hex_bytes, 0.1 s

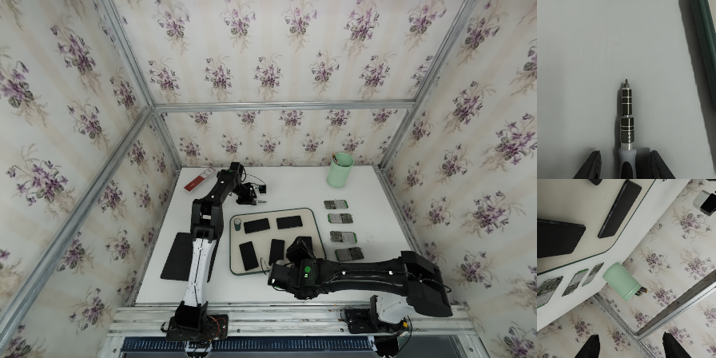R 112 733 342, 12 43 90, -61 -68 41, 46. L -80 882 645, 51 85 11, -3 15 -99, 35. Camera 899, -1 75 67, 100 1 0

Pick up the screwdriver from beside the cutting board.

8008008008008008008077FE80B8067FF7F57F7FFF
